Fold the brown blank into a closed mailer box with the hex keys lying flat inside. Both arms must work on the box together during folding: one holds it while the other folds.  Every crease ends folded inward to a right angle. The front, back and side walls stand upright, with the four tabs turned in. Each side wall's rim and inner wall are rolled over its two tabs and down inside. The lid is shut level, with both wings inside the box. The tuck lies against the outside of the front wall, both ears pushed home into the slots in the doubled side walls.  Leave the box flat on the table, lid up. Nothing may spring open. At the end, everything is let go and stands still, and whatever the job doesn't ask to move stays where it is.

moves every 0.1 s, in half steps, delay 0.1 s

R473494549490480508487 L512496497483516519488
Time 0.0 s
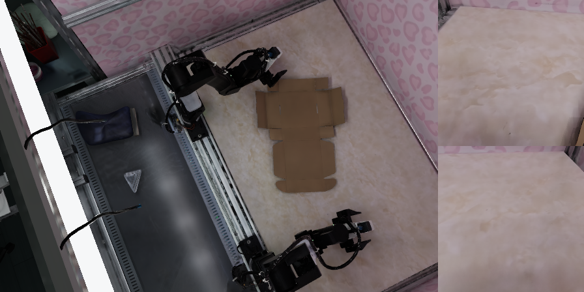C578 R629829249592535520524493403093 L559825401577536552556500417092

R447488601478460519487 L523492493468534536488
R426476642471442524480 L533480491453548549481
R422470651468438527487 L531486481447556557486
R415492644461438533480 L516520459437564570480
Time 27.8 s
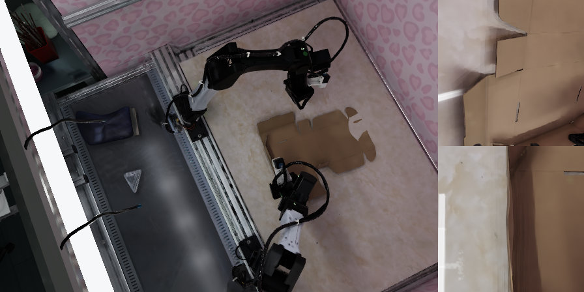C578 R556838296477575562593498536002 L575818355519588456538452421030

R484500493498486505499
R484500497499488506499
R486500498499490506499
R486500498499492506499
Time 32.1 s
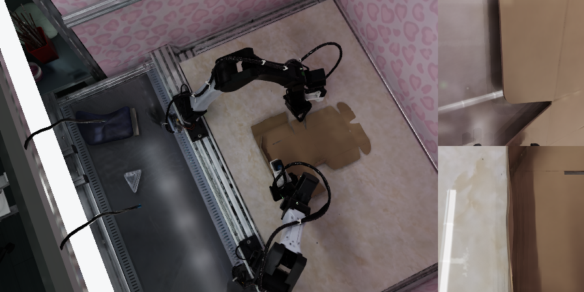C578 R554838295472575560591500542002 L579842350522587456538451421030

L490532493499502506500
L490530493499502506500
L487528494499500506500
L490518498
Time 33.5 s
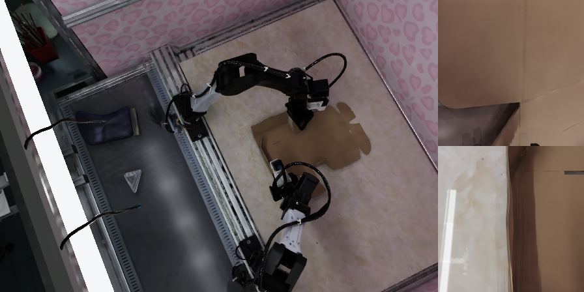C578 R554838295472575560591500542002 L581841340520587456536451421030

L519456473500496504500
L510472478500496504500
L507484484500496504500
L502494490500496504500
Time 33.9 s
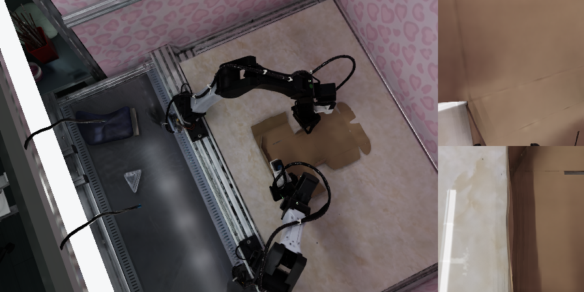C578 R554838295472575560591500542002 L584836336520587456537451421030

L503494497
L504492500
L505492502
L505492502
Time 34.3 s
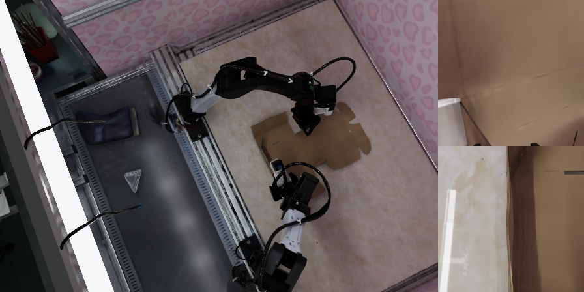C578 R554838295472575560591500542002 L584836335519587456538452421030

L505492502
L505492502
L504492502
L502496501
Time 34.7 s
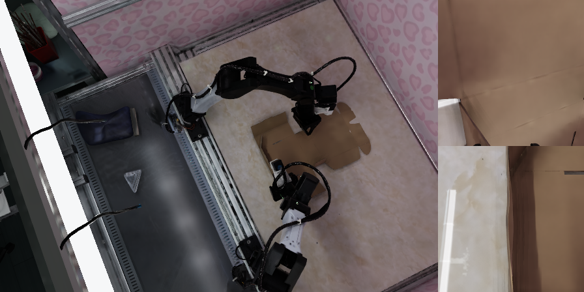C578 R554838295472575560591500542002 L585835335520588456538452421030

hold
hold
hold
hold
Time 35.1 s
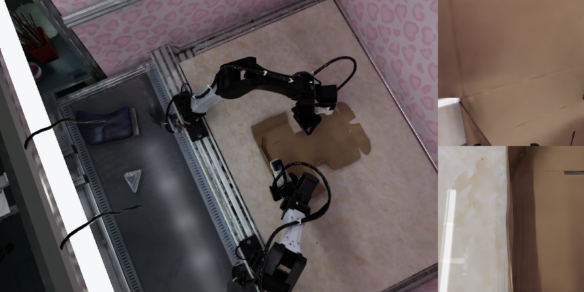C578 R554838295472575560591500542002 L584835335520588456539452421030

L501502503516502514500
L502506505532502526500
L499510506545504536500
L482518511553504544500
L467522520556502552506
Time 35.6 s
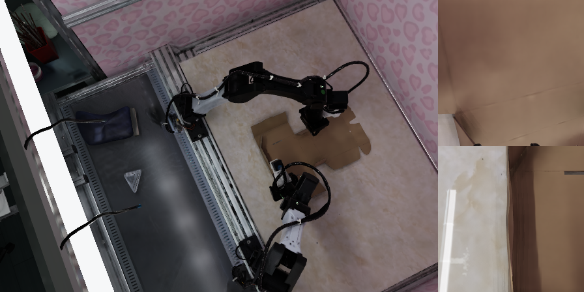C578 R554838295472575560591500542002 L590834334511595471540469413030

L458524529558500555506
L454518534544498544489
L446510537529498533486
L447502535518496524483
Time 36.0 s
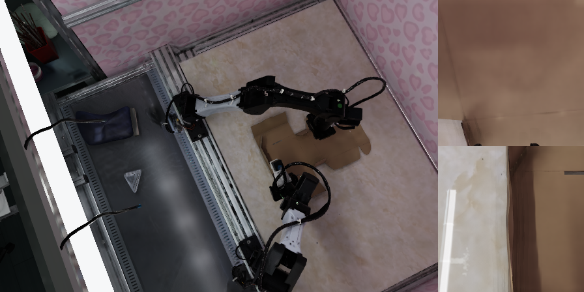C578 R554838295472575560591501542002 L589838334493599491541495409023

L462496525511498514490
L476498520507498510490
L480498515506498507494
L481496513504498506500
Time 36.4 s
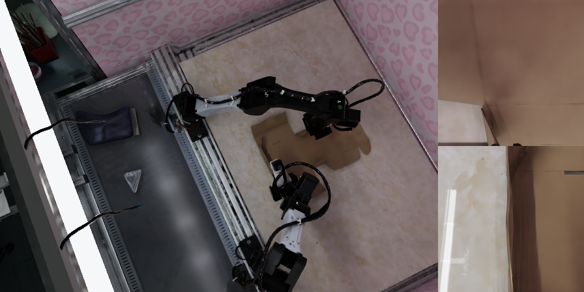C578 R554838295472575560591501542002 L587838336490599495542500409008

L482496511502498505500
L482496510
L486498507
L487496500504500495495
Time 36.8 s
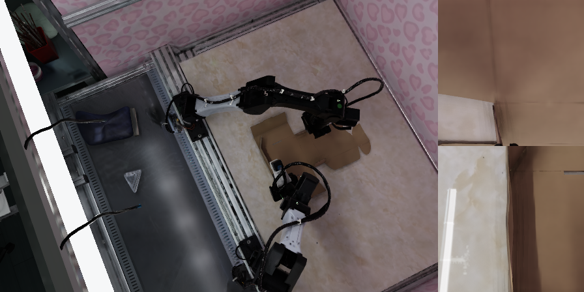C578 R554838295472575560591501542002 L586838338489599496542502409005

L486492496507500485495
L489490486511500466500
R504500502 L492486483520502452500
R507500503 L496486480527502442500
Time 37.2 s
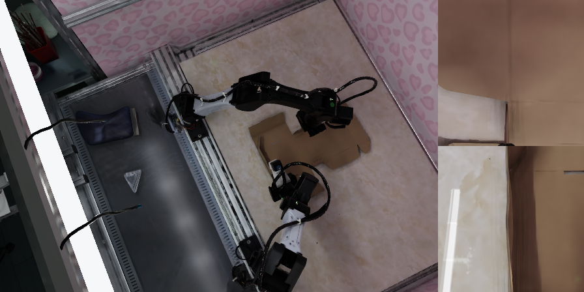C578 R552838295469575559590503544001 L581836339500600502545502410001

R512500503500504496499 L501488478529502441500
R514500504500504496499 L501490478529504441500
R511500505502504496499 L501494478529504441500
R511498505 L500498480527504440500
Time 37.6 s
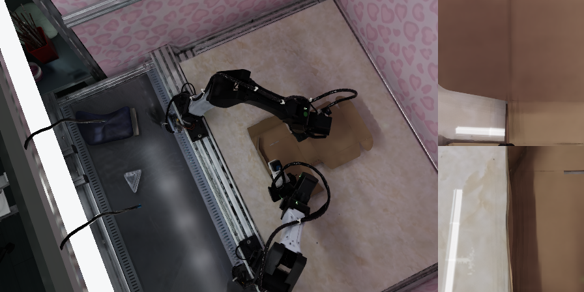C578 R552838295469575559590503544002 L577834337529594517545502411001

R511498505 L500502480527504440500
R509498504 L504504482523504449500
R509498504 L507506485522502457500
R507498503 L512508488514502474500
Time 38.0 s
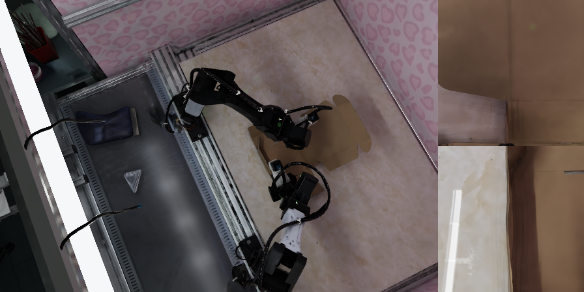C578 R552838295470575559590502543002 L575833336554579529545502411001

R504498502 L511508490507502485500
L509510491501504494500
L505512494
L503512493
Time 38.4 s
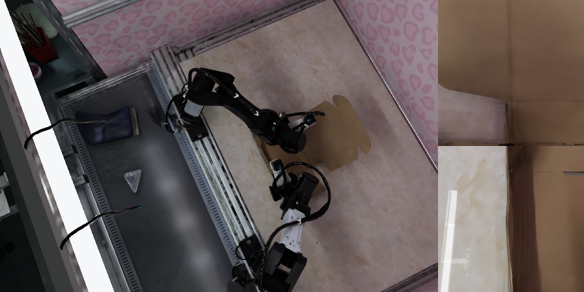C578 R553838295471575560591501542002 L576833335559575531545502411001

R496500498 L501512492
R495500498 L501512492
R495500498 L500512491
R495500498 L499512493
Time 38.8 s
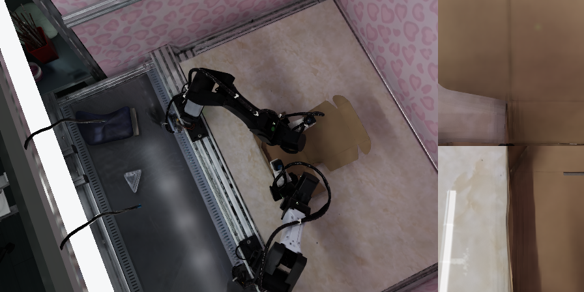C578 R554838296472575560591500542002 L576833335559574531545502410001

R495502498 L499512493
R496502498 L499512493
R495502498 L499510493
R495500498 L500510496
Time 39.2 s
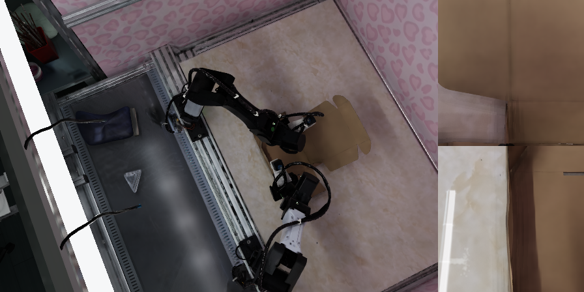C578 R554838296472575560591500542002 L576833335560574531545502411001

R495502498 L500510496
R496500498 L500510496
R495502498 L500510496
R495502498 L500510496
R497502497 L500510496
R497500497 L498510495
R496500498 L498510495
R496500498 L498510495
R496500498 L500510496
R497500497 L498510495
R497500497 L498510495
R496500498 L500510496
R496500498 L498510495498500504514
R496502498 L498510495498500504514
R497502497 L500508496498502504510
L508484501
L514470502501496489500
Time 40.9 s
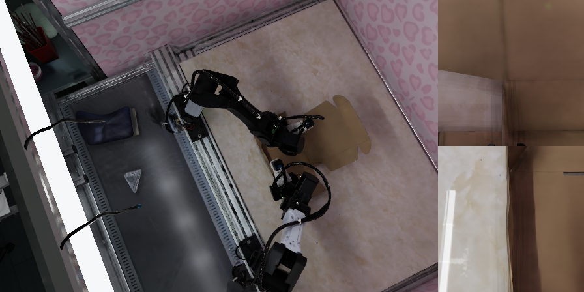C578 R554838296472575560591500542002 L574838334555578529542504409014

R496502498 L514470502501496489500
L514472502491496509507
L511476501483496527507
L508484497476498544509
L489514506473498560506
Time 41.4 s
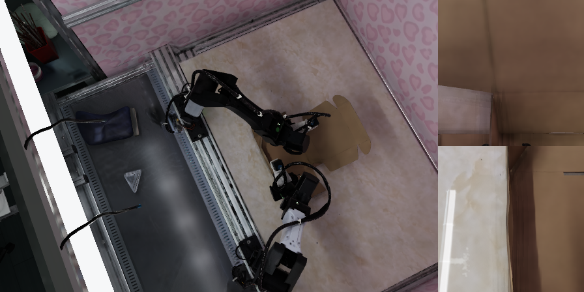C578 R554838296472575560591501542002 L579831332552582524543499410023

L468540507472500575500
L455544502471502579500
L455534497470504576500
L453524496471504573500
